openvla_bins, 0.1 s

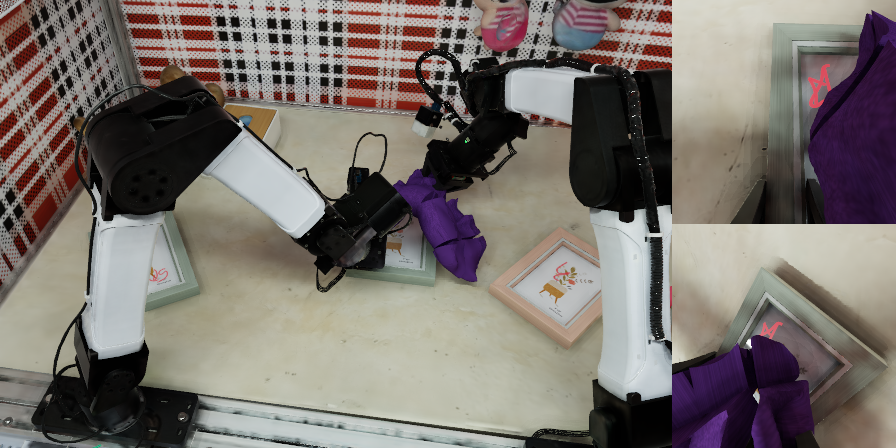R 147 -54 932, -54 55 64, 77 0 64, 13. L 35 33 926, 13 4 99, 99 9 -13, 24. Camera 694, 0 -72 -70

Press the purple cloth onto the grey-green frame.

127 130 129 127 128 128 0 128 128 128 128 128 128 0
